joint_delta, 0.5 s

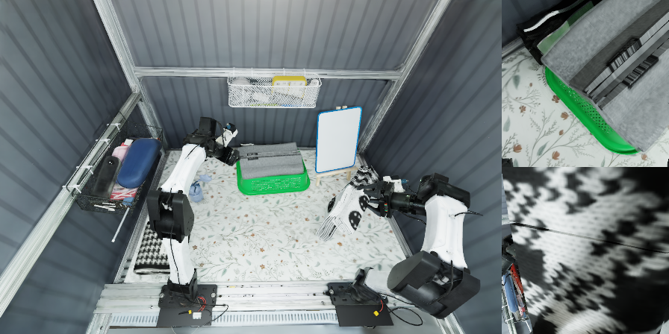R joints -36 72 72 -83 -59 9, 248 -304 271, 55 67 -50, -33 -37 -87, 50. L joints -10 110 109 -50 19 22, 491 168 232, 53 -42 -74, -62 -79 1, 90. Camera -131 90 864, 65 -1 -76, -1 -100 1

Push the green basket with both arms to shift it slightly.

R500500500500500500489 L410405321574423505501
